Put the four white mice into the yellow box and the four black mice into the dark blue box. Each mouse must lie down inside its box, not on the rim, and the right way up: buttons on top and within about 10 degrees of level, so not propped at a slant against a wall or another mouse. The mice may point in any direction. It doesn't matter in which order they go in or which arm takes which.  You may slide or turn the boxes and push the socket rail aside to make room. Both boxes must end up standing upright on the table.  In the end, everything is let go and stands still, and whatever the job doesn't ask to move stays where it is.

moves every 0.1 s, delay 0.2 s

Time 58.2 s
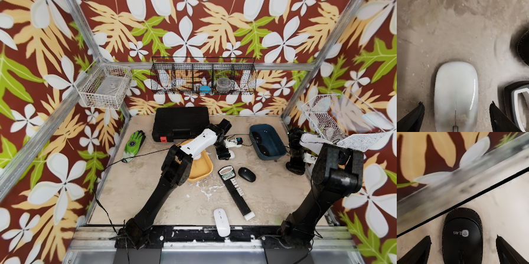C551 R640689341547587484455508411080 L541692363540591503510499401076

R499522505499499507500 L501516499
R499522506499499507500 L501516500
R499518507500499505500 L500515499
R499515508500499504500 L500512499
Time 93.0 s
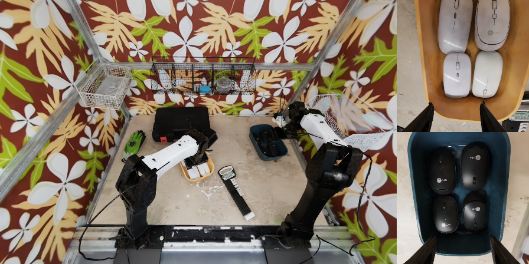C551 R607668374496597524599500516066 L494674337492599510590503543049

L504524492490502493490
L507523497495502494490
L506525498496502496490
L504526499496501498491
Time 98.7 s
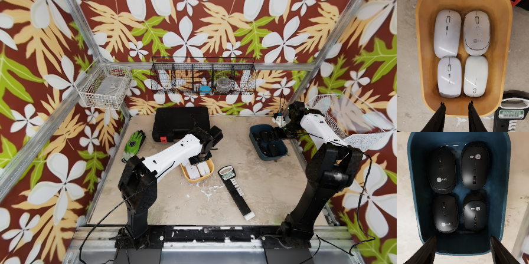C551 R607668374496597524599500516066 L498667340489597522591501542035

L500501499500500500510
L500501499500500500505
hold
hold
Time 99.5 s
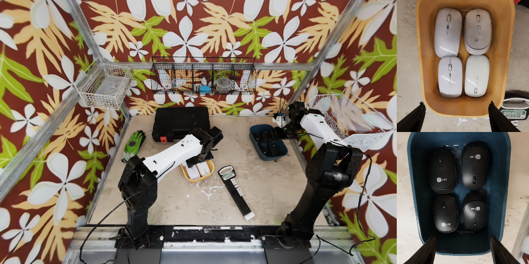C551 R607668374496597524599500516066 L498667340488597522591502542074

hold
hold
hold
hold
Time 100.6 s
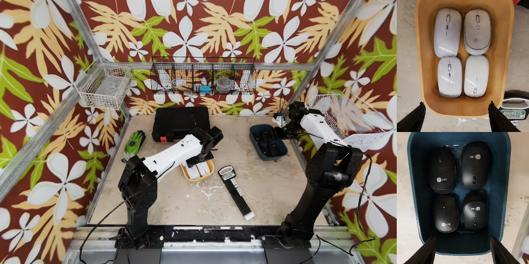C551 R607668374496597524599500516066 L498667340488597522591501542074

done
